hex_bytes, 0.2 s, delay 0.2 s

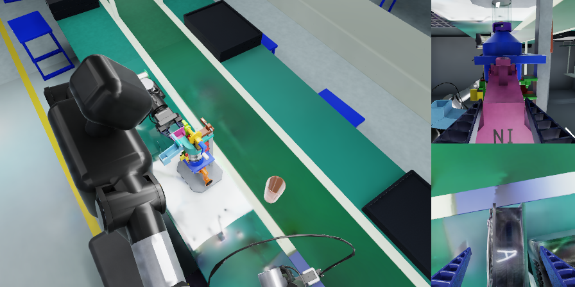R 283 1116 106, 46 86 20, 40 0 -92, 83. L -159 1041 694, 60 25 -76, 78 0 62, 53. Camera 1228, 0 84 53, 100 0 0

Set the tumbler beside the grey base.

8047FF7FC8087EC8079918008008008008008007AB
